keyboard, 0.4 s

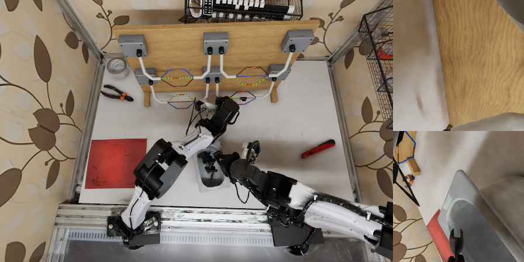R 72 748 149, -55 62 56, 38 78 -49, 1. L 118 802 407, 25 50 83, -1 -86 52, 10. Camera 886, -1 95 32, 100 1 0

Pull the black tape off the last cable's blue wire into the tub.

R> a22 f2 s8 k1 q2 l1 x1 L> x10
